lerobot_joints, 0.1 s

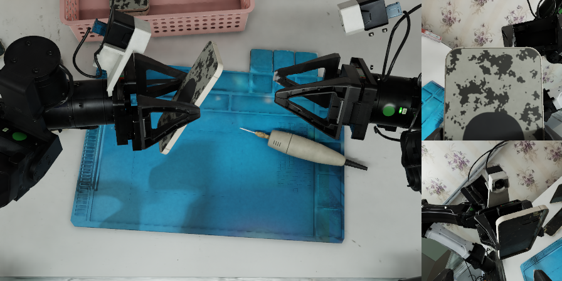R joints 9 66 37 30 -71 47, 247 -94 310, 15 99 1, 70 -10 -70, 59. L joints -25 79 40 28 58 -23, 262 24 250, 12 -99 -11, -84 -16 52, 70. Camera -5 -6 859, 32 0 -95, 0 -100 0
{"right_j1.pos": 9.4, "right_j2.pos": 66.2, "right_j3.pos": 37.3, "right_j4.pos": 29.9, "right_j5.pos": -71.4, "right_j6.pos": 46.7, "right_grip.pos": 68, "left_j1.pos": -25.1, "left_j2.pos": 79.0, "left_j3.pos": 40.2, "left_j4.pos": 27.7, "left_j5.pos": 57.9, "left_j6.pos": -22.7, "left_grip.pos": 81}

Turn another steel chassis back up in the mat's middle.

{"right_j1.pos": 6.4, "right_j2.pos": 65.2, "right_j3.pos": 43.0, "right_j4.pos": 2.6, "right_j5.pos": -74.3, "right_j6.pos": 22.2, "right_grip.pos": 68, "left_j1.pos": -26.4, "left_j2.pos": 82.4, "left_j3.pos": 47.3, "left_j4.pos": 0.0, "left_j5.pos": 57.9, "left_j6.pos": 4.6, "left_grip.pos": 34}
